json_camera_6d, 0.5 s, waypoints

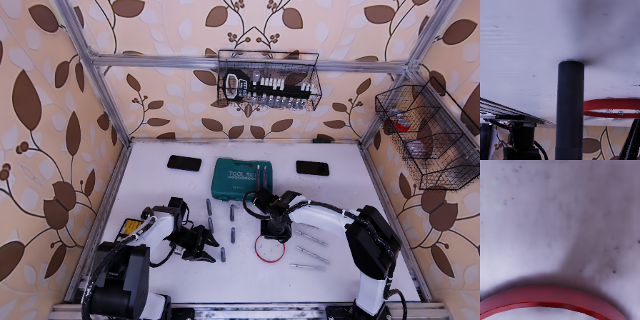R 116 276 914, -5 61 79, 100 8 0, 21. L -87 302 826, 72 54 43, 16 -74 66, 44. Camera 909, 3 -63 -77
{"right": {"position": [0.116, 0.276, 0.914], "rotation": [0.059, -0.788, 0.613, 0.997, 0.076, 0.002], "gripper": 0.021}, "left": {"position": [-0.087, 0.302, 0.826], "rotation": [-0.677, 0.402, 0.617, 0.162, -0.736, 0.657], "gripper": 0.044}}

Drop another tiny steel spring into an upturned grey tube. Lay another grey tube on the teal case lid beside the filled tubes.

{"right": {"position": [0.116, 0.279, 0.913], "rotation": [0.048, -0.782, 0.621, 0.998, 0.067, 0.007], "gripper": 0.020}, "left": {"position": [-0.067, 0.301, 0.829], "rotation": [-0.666, 0.393, 0.634, 0.154, -0.759, 0.633], "gripper": 0.044}}
